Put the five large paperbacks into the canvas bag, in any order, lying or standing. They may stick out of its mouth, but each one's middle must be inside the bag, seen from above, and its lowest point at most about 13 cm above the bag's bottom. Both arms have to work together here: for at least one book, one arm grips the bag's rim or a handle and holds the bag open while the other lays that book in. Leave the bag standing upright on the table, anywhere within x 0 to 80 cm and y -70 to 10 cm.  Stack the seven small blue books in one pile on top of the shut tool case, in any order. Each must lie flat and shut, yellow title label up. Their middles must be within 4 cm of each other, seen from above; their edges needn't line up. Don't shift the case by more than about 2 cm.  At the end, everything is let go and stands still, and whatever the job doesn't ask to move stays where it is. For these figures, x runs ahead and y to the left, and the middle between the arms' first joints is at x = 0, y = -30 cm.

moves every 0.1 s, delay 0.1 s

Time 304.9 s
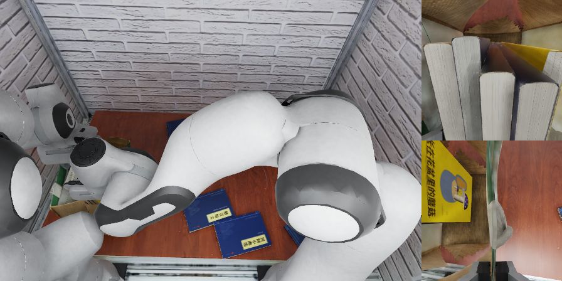C551 R435671326489599511599510509004e541564294 L401673351511594469599490506057e430558273

L500502501
hold
hold
L501498501
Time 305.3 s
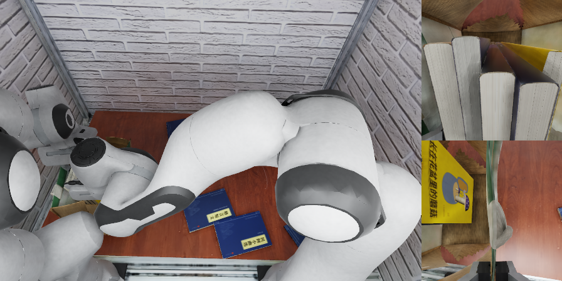C551 R435671326489599511599510509004e541564294 L400674351512594468599489506057e429558274

L501498501
L501498501
L501498501500500501523
L501498501500500501523
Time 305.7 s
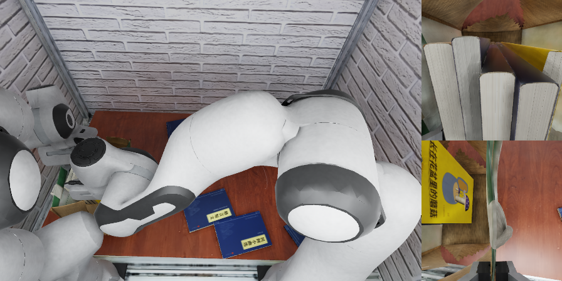C551 R435671326489599511599510509004e541564294 L400674351512594468599489506057e429558274

L500498500500500501522
R503502499 L498500498500499501506
R503502499 L499504493
R503502499 L500506491
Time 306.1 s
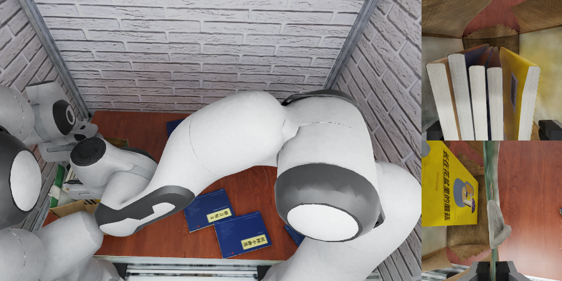C551 R435670326487599511599511509005e541564294 L401672353512594469599489505079e429558274

R503502499 L500506491
R503502499 L500505492
R503501499 L500505493
R503501500 L500503495
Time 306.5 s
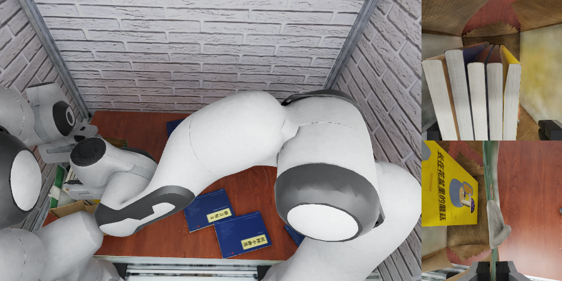C551 R435670326488599511599511509005e541564294 L401673352512594468599489506079e429558275

R503501500 L499502497
R503501500 L499502497
R503501500 L499501498
R503501500
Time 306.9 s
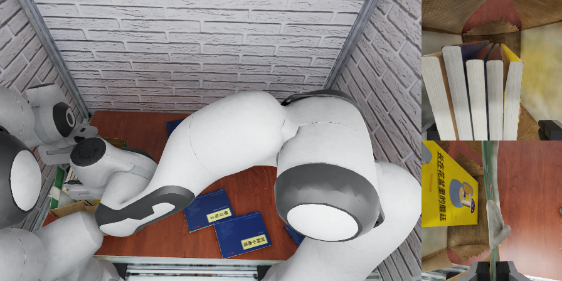C551 R435670326488599511599511510005e541564294 L401673351512594468599489507079e429558274

R503501500
R503501500
R503501500
R503501500
R503501500500500499514 L500493501
R503501500500500499507 L500486502
R503501500500500499516 L499467505
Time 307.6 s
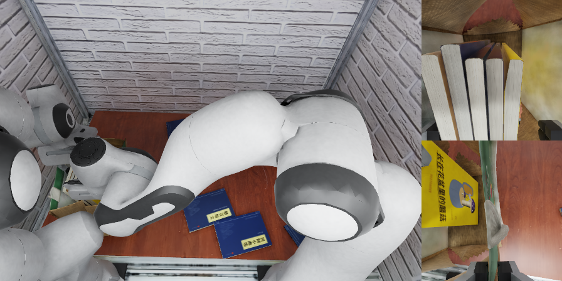C551 R435671326488599511599511509013e541564294 L400674351512594467599490507079e429558274

R502500500500500499506 L499449507
R501499499500500499520 L499427510501502500500
R498496499500499500513 L500412513501503500500
R497489500501499501508 L504426537508518497500
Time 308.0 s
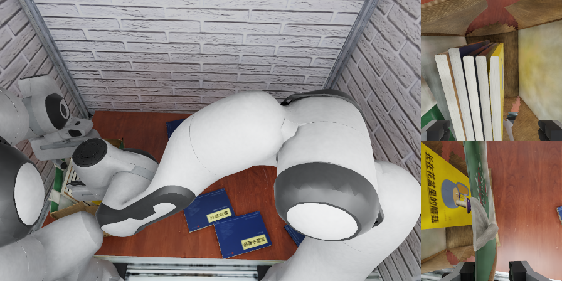C551 R436672326490599510599509509031e541564294 L400663351512594467599490508079e432558270

R496482500 L508446561514533494500
R496465500 L514474582517545491500
R497449499 L518494594517550490500
R509449510501489500500 L525518599515549489500
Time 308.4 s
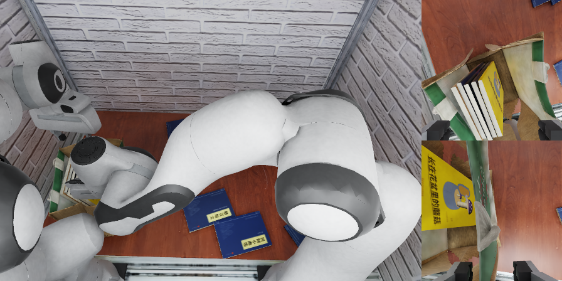C551 R436671326489599511599510509035e541564294 L402647362507597477598489483079e433559265

R521456521502478500500 L532536599513546489500
R540471542502470499500 L540554590510539490500
R554484559502467499500 L547564581508534491500
R564493569503466499500 L551569573507529492500
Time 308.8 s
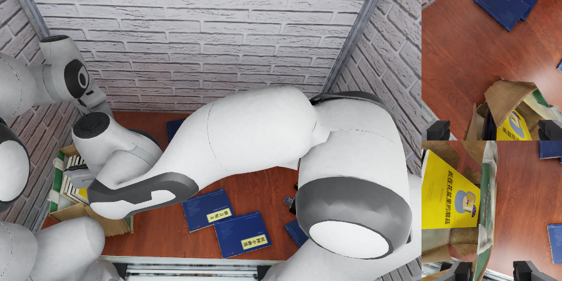C551 R441659335488599509595509530035e547561289 L412655388507600493576490435079e423557283

R566496571503465499500 L553570569507527493500
R562499571503465500500 L553569568507525493500
R557502569503464501500 L553569568507524493500
R550509570503465501495 L554570569507524492500
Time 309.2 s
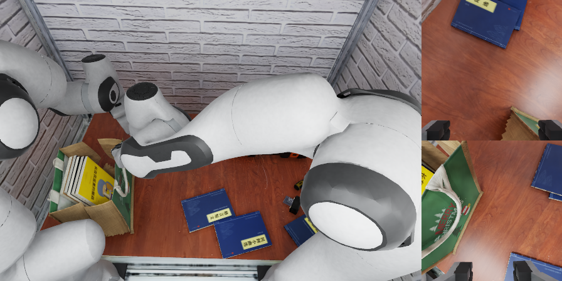C551 R461660359489599506578505562035e552560290 L427676404509600499555494417079e416562305

R543517572503465501495 L554572570508524492500
R533529575502466501500 L552572568508523492500
R524538579501467501500 L550572567507521492500
R515547583501469501500 L536570555505515493500
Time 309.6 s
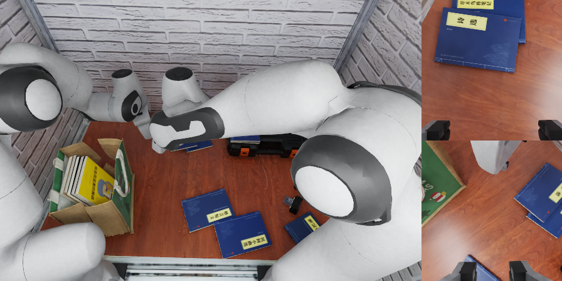C551 R478665380489599504551502586028e553562298 L443696418514599504533499406079e412574326

R509552586501470501500 L522567545504510495500
R507555588502470500500 L508556534503505497500
R506556589503470500500 L501545526502503498500
R506556589503470500500 L498530521
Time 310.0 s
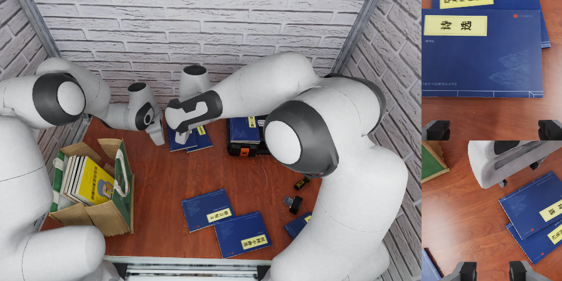C551 R485680403489599500523502597028e551572318 L451714426518598504523500403079e411588341

R507555590503470500500 L498520519
R507553587503471500500 L498514519
R508552584502473500500 L499512518
R503552565502480500500 L499510517
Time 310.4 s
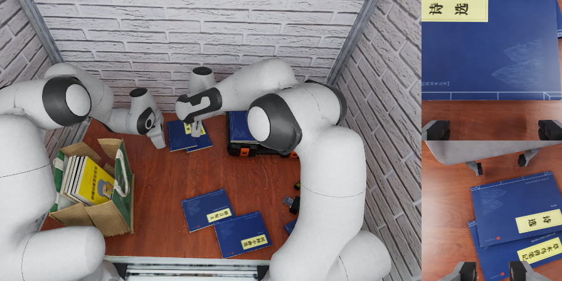C551 R489695423489599499497501600028e549586335 L451720427519598504522500403079e411593344

R499552547502486500500 L499508517
R494544529502492499500 L499507517
R492534517502495499500 L498506517
R491520512502496499500 L498506516
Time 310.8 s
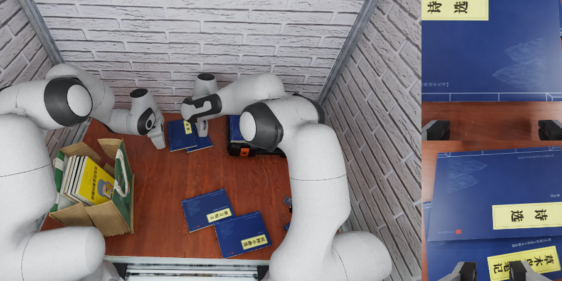C551 R493714437489599497481501598028e548605348 L451721427519598504522500402079e411594345

R491510510503497500500 L498507516
R492504510504497500500 L499506515
R494502510504498500500 L499505512
R494500509504498499500 L500502507
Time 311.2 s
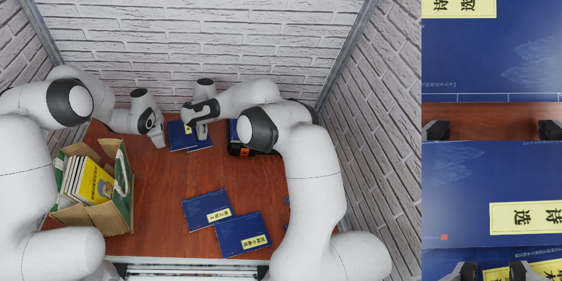C551 R492720438489599496480502598028e548610350 L451722429519598505522501402079e411596346

R494499509504498499500 L500500503
R494498509504498499500 L500497500
R494498509504498499500 L500496499
R494498509503498499500 L500496498
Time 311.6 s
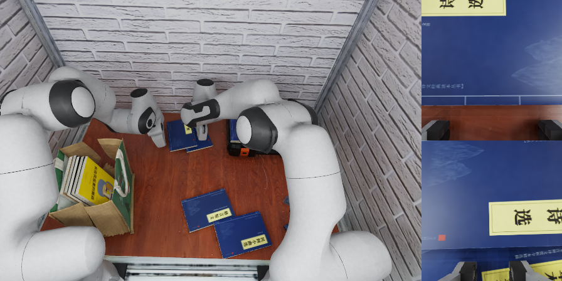C551 R492720438489599496480502598028e547610350 L451723431520598506522501402079e411598347

R494498509503498499500 L500497497
R495498507503498500500 L500497497
R496499505 L500497497
R499500503 L500497497
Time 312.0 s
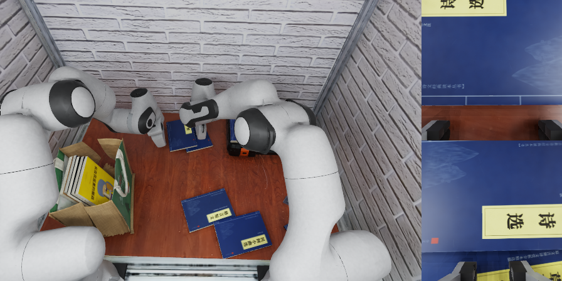C551 R490720440490599498479499598028e546611350 L451723432520598506522501402079e411598347

L500497497
L500497497
L500497497
L500497497
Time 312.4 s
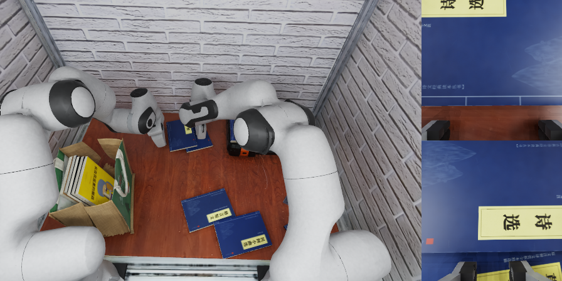C551 R490720441490599499478499598028e546612350 L451723432520598506522501402079e411597347

L499498497
L499498497
L499499497
hold
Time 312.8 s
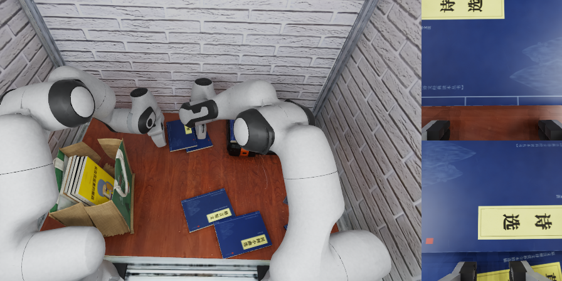C551 R490720441490599499478499598028e546612350 L451723431520598506522502402079e411597347

hold
hold
hold
hold
hold
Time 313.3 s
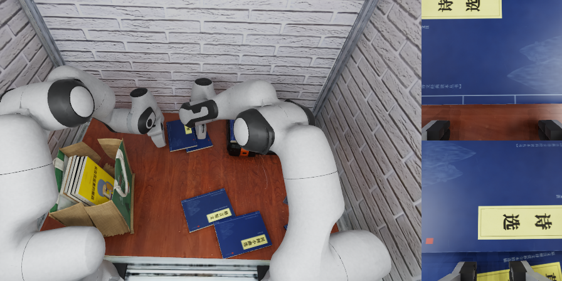C551 R490720441490599499478499598028e546612350 L451722431519598506521501402079e411596347

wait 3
L502501501
R499501499 L503503501
R499502500 L504504502
R498502500 L505505502
R498503501 L506506502500499499500
R498504501500499499500 L506507503
R498504501 L506508503
R498503502 L505509503
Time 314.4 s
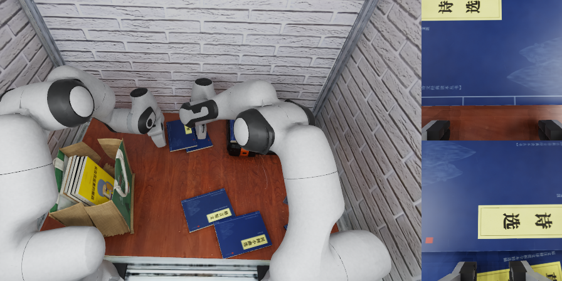C551 R491720441490599499478499598028e546612350 L451722431520598506521501402079e411596347

R498503502 L505510503
R498502502 L505511503
R498502502 L505511503
R497501502 L505511503
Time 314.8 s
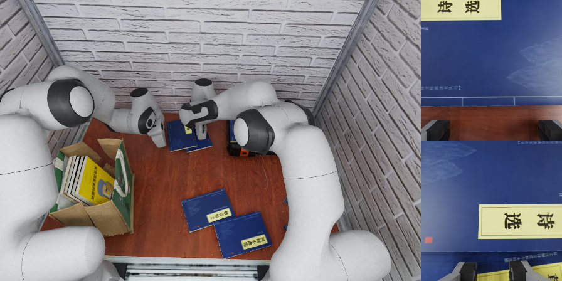C551 R491720441490599499478499597028e546612350 L451722430520598506522501402079e411596347

R498501501 L505510504
L504510504
L504508505
L503506506
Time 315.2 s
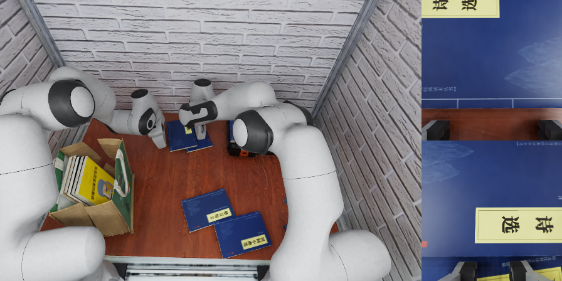C551 R490721441490599499477498597028e546613350 L452724430520598505522501402079e411597347

L501504506
R500500500 L500500500
hold
hold
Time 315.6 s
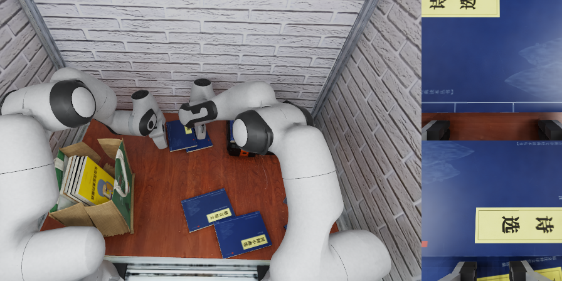C551 R490721441490599499477499597028e545613350 L452725430521598505522501403079e411598347

hold
L500500501e501500500
L500499504e502501500
L500498505e502501501
L500498505e502501501
L499499505
L499499504
L498500503
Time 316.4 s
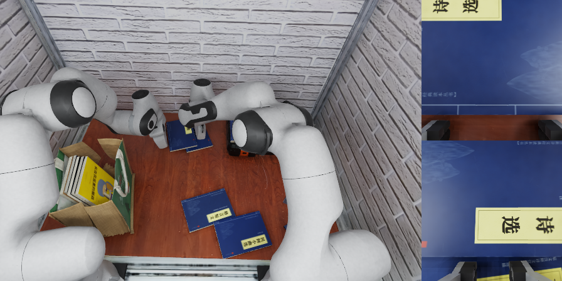C551 R490721441490600499477499597028e545613350 L453724431521598506522501403079e411598348

L498500503
L498500503
L498500503
L499500502
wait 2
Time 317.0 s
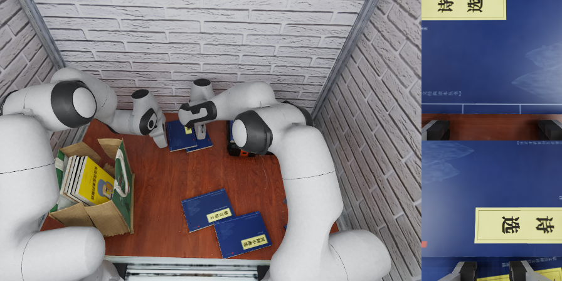C551 R490721441490600499477499597028e545613350 L452724431521598506523502403079e411598348

R500499500e501499500
R501498500e501498500
R501497500e501498500
R501498500e501498500
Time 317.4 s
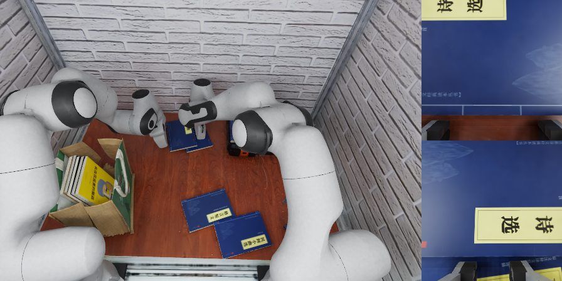C551 R490721441490600499477499597028e545613350 L452724432520598506522502403079e411598348

R501498499
R501498499
R501498499
R501498499
R501498499
R501498499
R501498499
R501498499
R501498499
R501498499
R501498499
R501499499
hold
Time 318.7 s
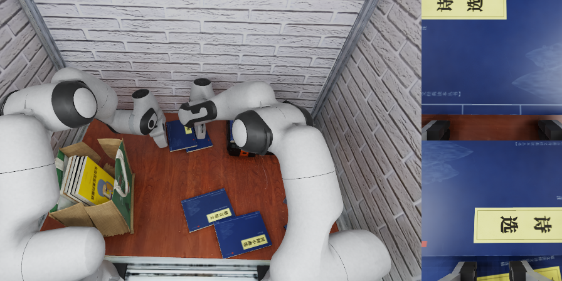C551 R490721441490600499477499597028e545613350 L452724431520598506523501403079e411598348

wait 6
L500500499
L500501499
hold
R500500500 L500502499
L500502499
L500502499
L500502499
L500502499
L500502499
L500502499
L500502499
L500502499
hold
hold
hold
L500500500
L500499500
R498500500 L502499500
R496500499 L503499501
R495501499 L505499501
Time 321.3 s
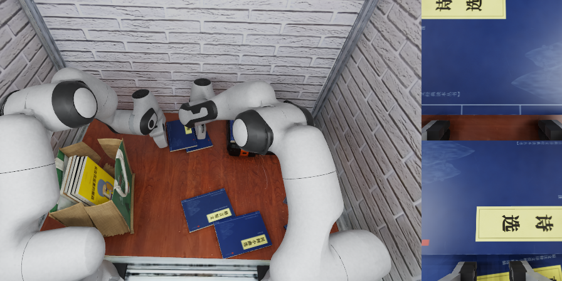C551 R490721441490600499477499597028e545613350 L452725431520598506522501403079e412599348

R494501499 L507499501
R491501498 L511498502
R488502497500500501500 L515497502
R486502496 L516496503501500499500
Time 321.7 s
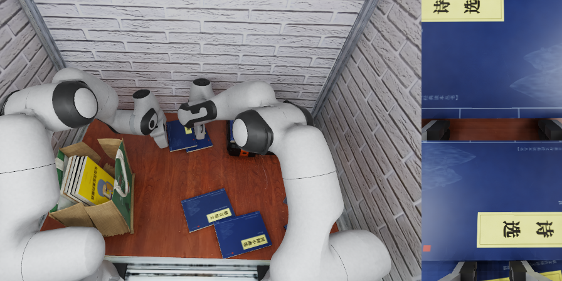C551 R489720440490599499477499597028e545613350 L453725431520598506522501402079e412599348

R482501495 L518494504
R479501494 L522493505
R475500493500499502500 L526491505
R475500493 L526491505
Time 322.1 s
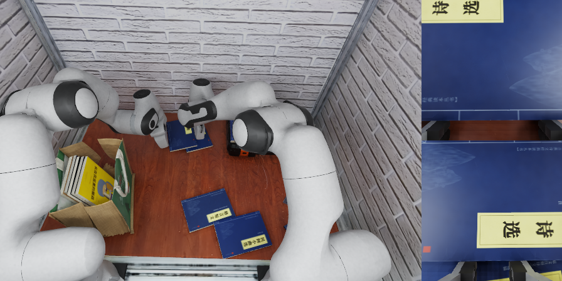C551 R489720440490600499478499597028e545613350 L454725431520598505522501402079e412599348

R475500493 L525491505
R475496492499499504500 L525487504502500496500
R475492490499498507500 L525482502502500495500
R475483488498498509500 L525474500503500493500
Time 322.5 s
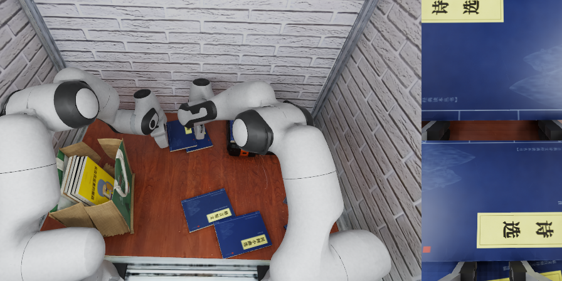C551 R489720441490599499478499598028e546612350 L454725431520598505522501402079e412598348

R475475485497498511500 L525465497503501492500
R475469482497498513500 L525458494503501491500
R474467479496498513500 L524453492503500491500
R474473479496498514500 L523457491503500491500
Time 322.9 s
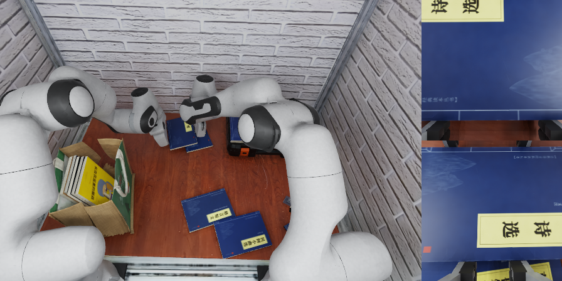C551 R489715440485599499478498598028e549609350 L454721431524597506522500402079e410597347

R474480480496498514500 L522462491503500492500
R474489482496498511500 L522470493503500494500
R474496484497498509500 L522477496503500495500
R475500486497498507500 L523481498503500496500
